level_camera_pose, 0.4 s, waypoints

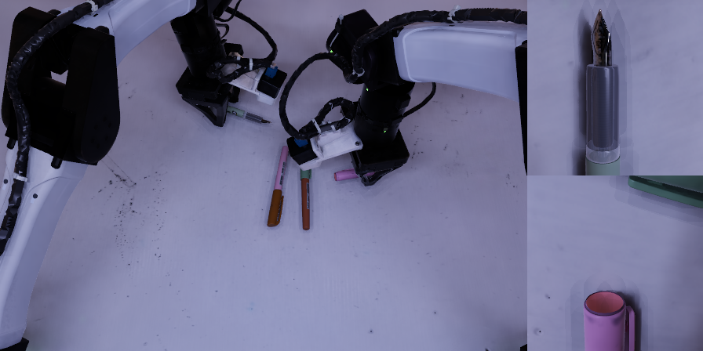R 147 675 441, 0 100 1, -20 -1 98, 40. L -61 681 554, 20 98 -9, -38 -1 -93, 43. Camera 695, 0 85 53, 100 0 0
R537669360500600501480499598040 L485670388520598491462499407043

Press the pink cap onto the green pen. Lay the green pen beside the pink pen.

R537672360500600500481500598040 L486671389520598492461500408043
